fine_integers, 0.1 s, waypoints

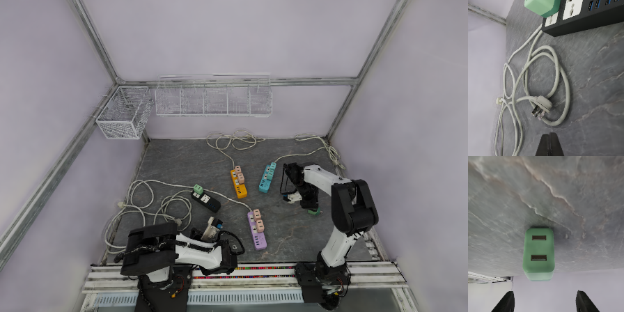R 265 -332 68, -15 -54 -83, 96 -29 1, 51. L 151 203 85, 77 45 -45, -14 -57 -81, 0. Camera -109 41 884, 63 -1 -77, -2 -100 0
26497,-33173,6805,21779,16061,-6478,5134,15114,20278,8455,-20663,6525,-9019,0

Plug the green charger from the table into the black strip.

25841,-33758,5324,21852,16011,-6431,5162,15146,20327,8438,-20615,6509,-8946,0
